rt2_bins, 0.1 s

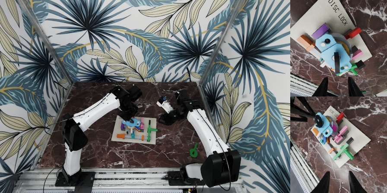R 263 -169 197, 17 57 -80, 64 -68 -35, 32. L 295 7 165, 6 -12 -99, 74 -66 12, 32. Camera -113 -65 890, 62 -1 -79, -1 -100 1

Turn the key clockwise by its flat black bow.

0 128 128 128 128 128 128 166 128 128 128 128 128 127 165
